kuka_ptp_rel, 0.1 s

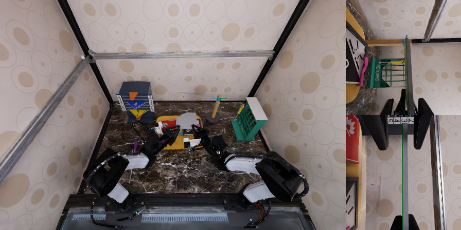R joints 38 85 27 58 7 -90, 344 -64 206, 86 50 0, 0 -1 100, 5. L joints -36 89 30 61 9 -89, 335 28 202, 70 -71 1, -2 -1 100, 29. Camera -123 54 879, 64 0 -77, -1 -100 -1

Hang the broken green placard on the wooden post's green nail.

R: PTP_REL {A1 -0.22, A2 -0.04, A3 0.03, A4 -0.08, A5 -0.27, A6 -0.06}
R: GRIP(0.0)
L: PTP_REL {A1 0.52, A2 -3.12, A3 -2.79, A4 -0.35, A5 0.48, A6 0.02}
L: GRIP(30.0)
